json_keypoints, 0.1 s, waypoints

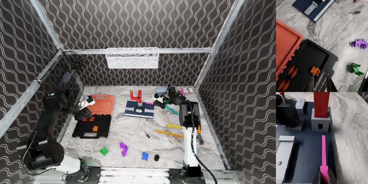R 512 -146 36, 15 84 -52, 99 -13 8, 11. L 295 287 224, 22 -52 -82, -85 -52 11, 22. Camera -82 -44 870, 66 4 -75, 3 -100 -3
{"right": {"points": [494.6, -247.1, 98.5, 497.1, -144.3, 34.9, 527.3, -148.1, 37.2]}, "left": {"points": [269.5, 349.8, 322.9, 277.7, 275.9, 226.4, 313.3, 297.8, 221.8]}}

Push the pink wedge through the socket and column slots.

{"right": {"points": [494.7, -233.2, 92.0, 496.7, -127.9, 33.6, 516.6, -130.2, 33.7]}, "left": {"points": [269.9, 349.9, 323.2, 277.8, 275.8, 226.9, 313.4, 297.2, 222.4]}}
